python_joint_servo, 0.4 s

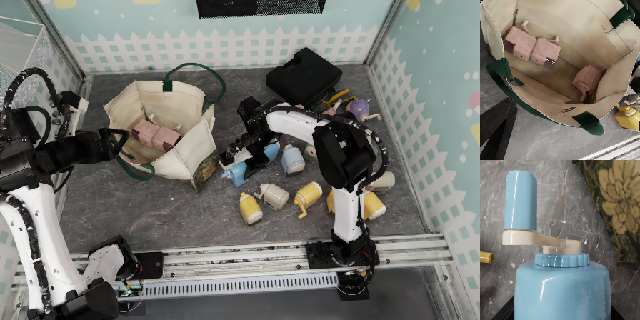R joints 33 115 82 -55 -29 -87, 267 -30 48, -26 43 -87, 87 50 -1, 57. L joints 21 53 71 -68 44 12, 235 277 307, 70 -45 -55, -26 -88 39, 94. Camera -158 1 873, 49 -3 -87, -6 -100 0
right.servo_j([0.570, 2.012, 1.437, -0.968, -0.512, -1.513])
right.gripper.move(0.057)
left.servo_j([0.374, 0.933, 1.248, -1.179, 0.772, 0.208])
left.gripper.move(0.094)

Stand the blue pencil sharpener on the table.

right.servo_j([0.565, 2.025, 1.431, -0.943, -0.513, -1.525])
right.gripper.move(0.079)
left.gripper.move(0.095)
